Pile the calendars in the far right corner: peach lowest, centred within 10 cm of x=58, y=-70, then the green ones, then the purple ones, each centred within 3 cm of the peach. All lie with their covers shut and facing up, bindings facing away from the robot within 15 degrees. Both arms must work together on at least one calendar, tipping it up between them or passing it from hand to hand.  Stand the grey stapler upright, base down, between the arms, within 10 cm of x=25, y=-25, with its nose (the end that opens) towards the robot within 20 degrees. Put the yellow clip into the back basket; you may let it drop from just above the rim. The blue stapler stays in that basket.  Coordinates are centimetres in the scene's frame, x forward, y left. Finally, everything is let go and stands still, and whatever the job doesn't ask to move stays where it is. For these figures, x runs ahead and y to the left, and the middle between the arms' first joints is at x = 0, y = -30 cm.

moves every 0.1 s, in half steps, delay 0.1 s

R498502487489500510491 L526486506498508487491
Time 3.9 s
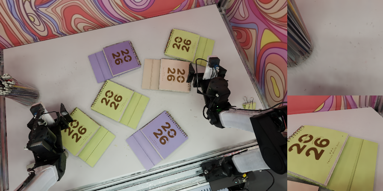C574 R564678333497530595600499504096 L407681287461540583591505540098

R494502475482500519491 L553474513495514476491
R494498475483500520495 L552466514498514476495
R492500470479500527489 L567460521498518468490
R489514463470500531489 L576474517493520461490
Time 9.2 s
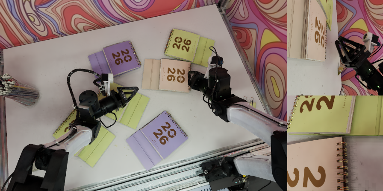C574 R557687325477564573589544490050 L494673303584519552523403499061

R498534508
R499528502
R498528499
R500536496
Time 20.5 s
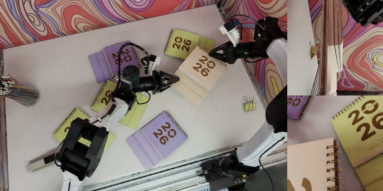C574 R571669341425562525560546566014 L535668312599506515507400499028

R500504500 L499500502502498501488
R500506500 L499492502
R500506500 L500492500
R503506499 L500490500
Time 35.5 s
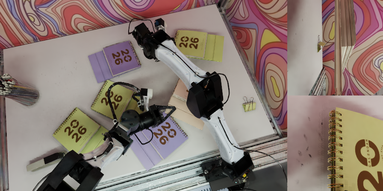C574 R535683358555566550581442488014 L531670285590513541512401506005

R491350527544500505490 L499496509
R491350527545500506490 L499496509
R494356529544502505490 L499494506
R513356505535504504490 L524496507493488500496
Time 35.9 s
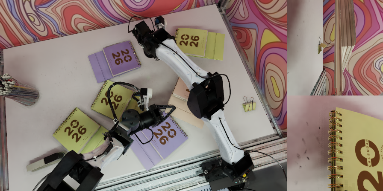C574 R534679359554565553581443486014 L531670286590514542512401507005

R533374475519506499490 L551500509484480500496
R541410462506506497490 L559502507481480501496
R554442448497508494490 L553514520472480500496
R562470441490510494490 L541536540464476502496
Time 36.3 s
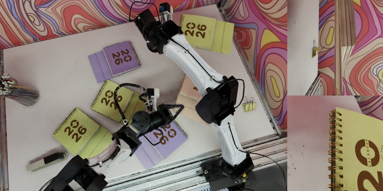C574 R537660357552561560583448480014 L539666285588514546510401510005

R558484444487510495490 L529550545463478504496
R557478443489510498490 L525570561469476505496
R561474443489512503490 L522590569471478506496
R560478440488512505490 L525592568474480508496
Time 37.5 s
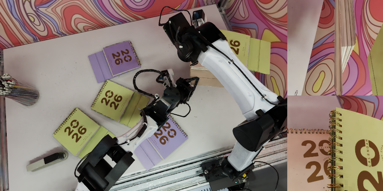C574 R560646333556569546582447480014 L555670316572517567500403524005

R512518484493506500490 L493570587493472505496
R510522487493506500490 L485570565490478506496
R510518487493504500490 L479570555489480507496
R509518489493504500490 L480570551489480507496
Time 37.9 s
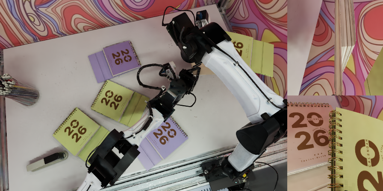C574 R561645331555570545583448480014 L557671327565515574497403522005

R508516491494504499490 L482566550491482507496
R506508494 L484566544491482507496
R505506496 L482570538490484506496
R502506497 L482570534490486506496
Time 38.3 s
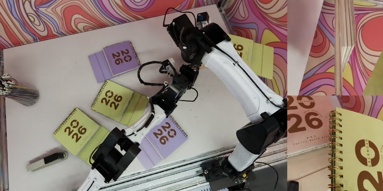C574 R561647330556571543583448479014 L557671333560515579496402521005

R501504498 L482570531490488506496
L482568531490488506496
L482568531490488506496
L483566529491490504496
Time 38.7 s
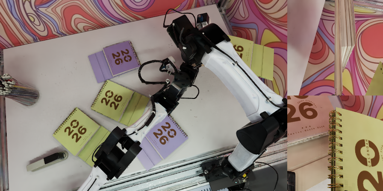C574 R562647330556571542582447479014 L557671336556515581496402521005

L482568522491492504496
L484570516490494506496
L483568513490494506496
L486566512491494504496
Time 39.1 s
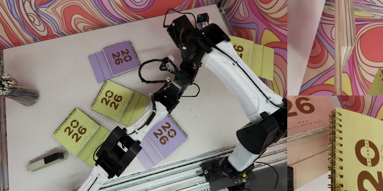C574 R562647330556571542582447479014 L556671338554515582495402521005

L486564512491496504496
L487558511493496505496
L490540506495498504496
L495512501
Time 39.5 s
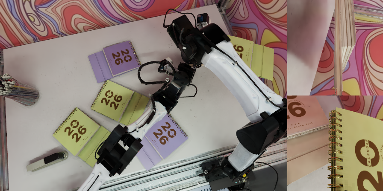C574 R562647330556571542582447479014 L555679339553520583497403525005

L501492498
L504488498
L504488498
L504488498
L504488498
L504488498
L504488498
L504490498
L503490499
L501490498
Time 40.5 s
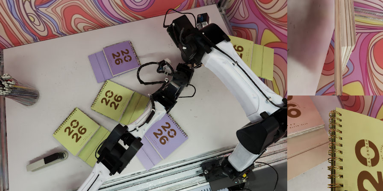C574 R562647330556571542582447479014 L554681339552521583498403526005

L501492498
L501492498
L501494498
L500494500
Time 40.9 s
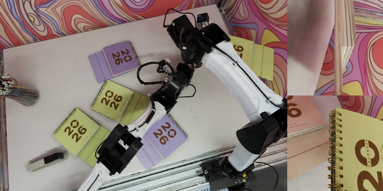C574 R562647330556571542582447479014 L554680340552520583497403525005

L500494500
L501514503503500499496
L504532505504500500496
L504542505
L502560504
L502564504
L501560503
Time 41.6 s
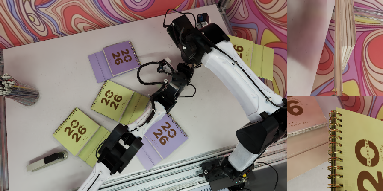C574 R562647330556571542582447479014 L554680340552516584496403522005

L501540503498500503515
L502520504499500502515
L502530501494500506514
L501548498484500511500
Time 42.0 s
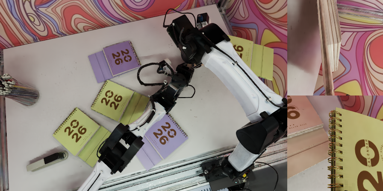C574 R562647330556571542582447479014 L554681340553515584495402521019

L500562496476500516500
L499572495473500519500
L496576491469500521500
L495580485469500521500
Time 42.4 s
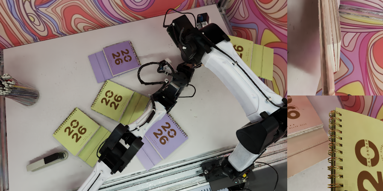C574 R562647330556571542582447479014 L555682340552520583498403524021

L491570464473500519506
L485554447479500513506
L483538430482498510506
L490510427489498503500
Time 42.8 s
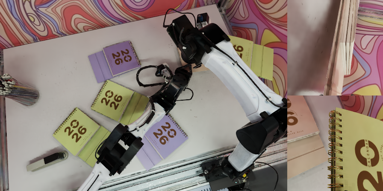C574 R562647330556571542582447479014 L552690335550532580506406534027

L495486430
L494482431
L487486435496496500505
L485492435495496501505
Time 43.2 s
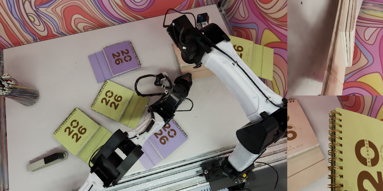C574 R562647330556571542582447479014 L551687324551532580506406534030

L467486462493504508507
L448478490493510512505
L438472507494516515500
L423478520492520521506
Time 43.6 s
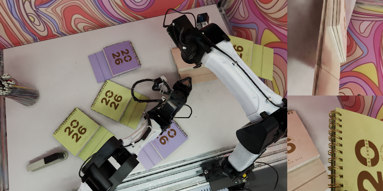C574 R562647330556571542582447479014 L548680318554531579507406533038

L417496519489524526506
L427514510486526529500
L428534504483532529505
L427544501482534531505
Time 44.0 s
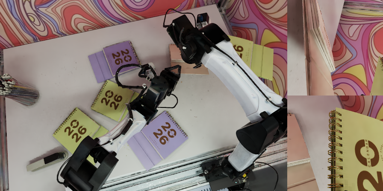C574 R562647330556571542582447479014 L534669325557531576514405528045

L427550499481534528500
R492520482505506499490 L421552500481534528500
R483542462512514495490 L423548501482536527500
R481558449515520495490 L427544501486536524500
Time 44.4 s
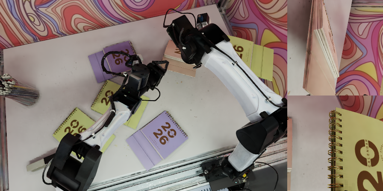C574 R562649329558570542581446478014 L521670329562539568528408527049

R474558441521522496490 L427544501487536522500
R480552444527524497490 L427552499485536521500
R486550448527526497490 L431560495482536522500
R487554446527526497490 L457564486479528516500
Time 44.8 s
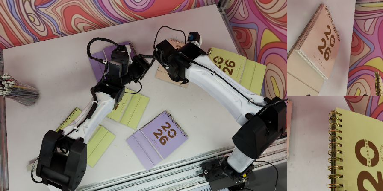C574 R556659320563566541577445469014 L508668334567542561539410519049

R490560446527526497490 L484574476477520512500
R492566442524524495490 L502588469472514509500
R494572443522524499490 L507590469470510508500
R495574446522522501490 L505586473470508508500
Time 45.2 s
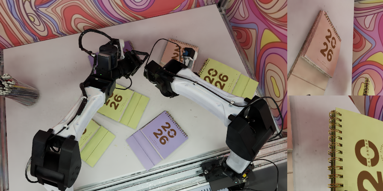C574 R552668312568560542574449456014 L503666335570542558543411514049

R497572450520522505490 L504584477473506507500
R502576464514516504490 L503576479474504505500
R506580478509512501490 L501556482479502504500
R511582485503508499490 L501528487486502504500
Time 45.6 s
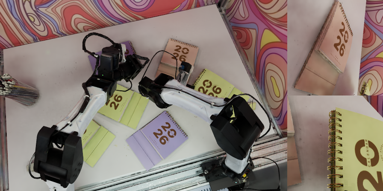C574 R550679307569558543571455445014 L503675333570549552545413520049

R512580488 L501506494
R513564486
R513550486 L501496503
R513536486
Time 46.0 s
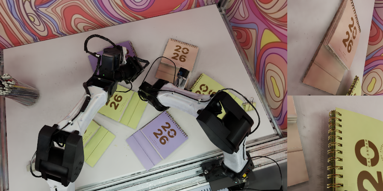C574 R550690307570558543570457443014 L504677332570552549546415524049

R514528485496502495490
R515520483494502494490
R515518483496502495490
R511514485495502497514
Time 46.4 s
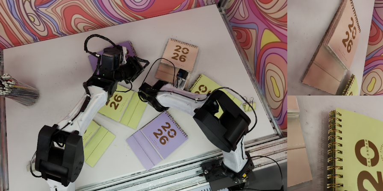C574 R550692307570557543570457443014 L504677332570552549546415524049

R510514487495502497509
R507512488495502497519
R504514489495504497510
R501496487494504499506
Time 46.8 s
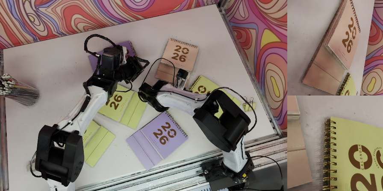C574 R550692307570556544570457443030 L504677332570552549546415524049

R498478483494504499500
R502474480494504499500
R501470475494504499500
R501468475494504499500
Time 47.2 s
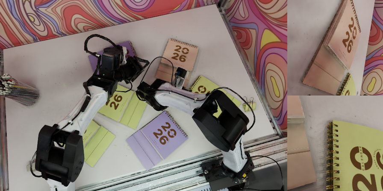C574 R549690308570556544570457443033 L504677332570552549546415524049

R499466474495504501500
R501466475495504501500
R501468475495506501500
R503470476496506502500
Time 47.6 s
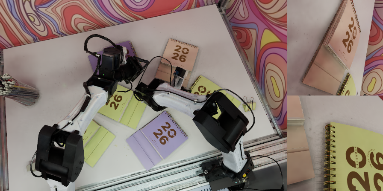C574 R547687307571555544570455444033 L504677332570552549546415524049

R501470475495506504500
R504472474494506503500
R503476476495506504500
R504480477495506504500
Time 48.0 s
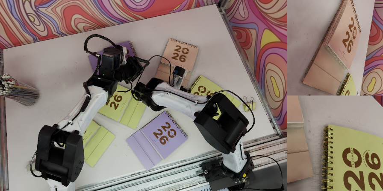C574 R546684307571555544569455444033 L504677332570552549546415524049

R507486476495506504500
R508488479495506504500
R507490481494506506500
R505490480494506506500
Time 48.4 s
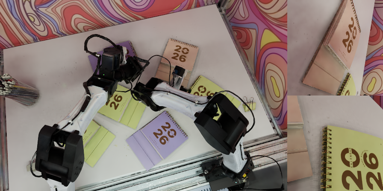C574 R546683306571554544569455444033 L504677332570552549546415524049

R505492480495504504500
R505498484495504504500
R504506489
R505508491
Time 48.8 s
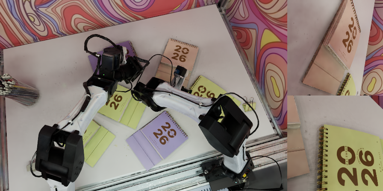C574 R546681305570557543570457443033 L504677332570552549546415524049

R506508494
R504504498
hold
hold
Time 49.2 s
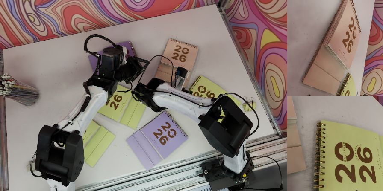C574 R547682304571558541569456443033 L504677332570552549546415524049

hold
R491490516494488506494 L482506475489498491500
R480480530488476512494 L463512453478496482500
R477480531488476512500 L465512449476496481500
R469476545485470517492 L472486465486496485500
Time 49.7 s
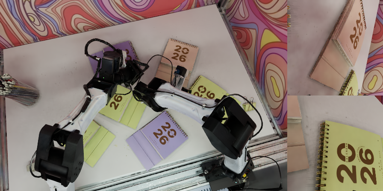C574 R546680305567560543573456448028 L502682328571554545544416530049

R462480552480466518492 L486452492500498488500
R452480569476460521488 L496442495506500490500
R441476581474456524492 L496448495505500491500
R434478593476452525490 L494456494504500493500
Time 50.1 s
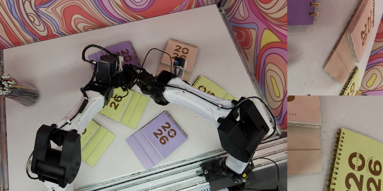C574 R543677311557570544582456463015 L500684326572553544541416534049

R431482594474450524494 L494460494503498495500
R430488596473448522491 L494466494
R429498597472446521495 L493480496
R431516594471446518500 L495498497
